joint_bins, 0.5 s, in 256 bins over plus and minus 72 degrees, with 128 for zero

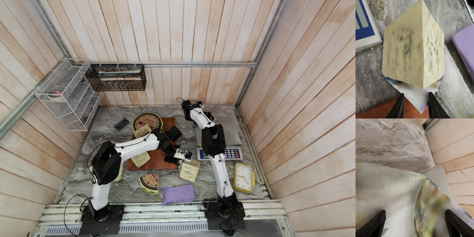R joints 18 141 125 -65 54 24, 520 -284 100, 32 -74 -60, -32 -68 66, 78. L joints -50 118 93 -51 25 58, 231 -82 83, -18 -44 -88, -93 37 1, 35. Camera -114 -66 890, 63 -2 -77, -2 -100 0

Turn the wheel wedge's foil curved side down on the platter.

125 120 116 138 122 126 255 128 128 128 128 128 128 91
